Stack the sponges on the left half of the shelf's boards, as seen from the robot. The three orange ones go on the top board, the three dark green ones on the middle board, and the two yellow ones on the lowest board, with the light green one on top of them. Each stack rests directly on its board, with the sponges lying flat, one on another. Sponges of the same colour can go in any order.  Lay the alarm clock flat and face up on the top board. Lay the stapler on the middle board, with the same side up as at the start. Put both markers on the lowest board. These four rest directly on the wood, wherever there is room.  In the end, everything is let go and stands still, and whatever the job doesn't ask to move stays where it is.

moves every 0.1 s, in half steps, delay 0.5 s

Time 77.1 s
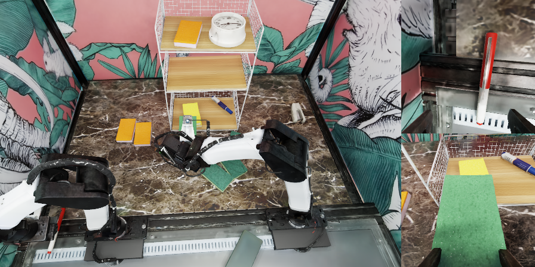C556 R488683372496555584600504502053 L375695290483597516598515511079

R508502496505504490490 L534514508505498486500
R510502497505502490490 L534512508505498486500
R508502496502502492490 L532510508505498486500
R508502498502502494490 L526506507505498490500
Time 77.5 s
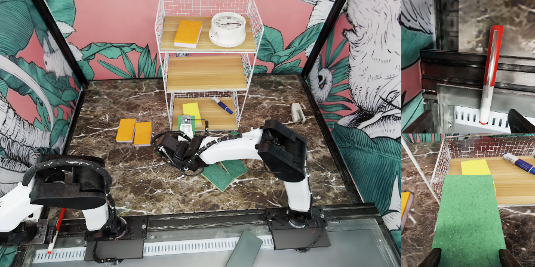C556 R487683373496554584600505502053 L374696288482597515598516510079

R506504500 L516504505502500492500
L510502505
hold
hold
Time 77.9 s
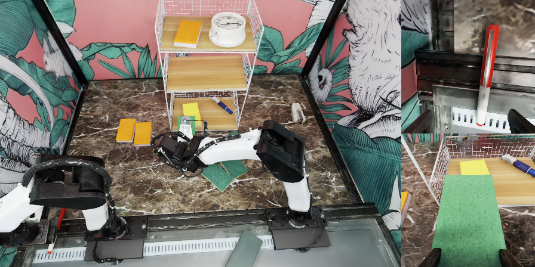C556 R487683372498554584600502501053 L375697288484597516598514511079

hold
L496498500
hold
L496498500
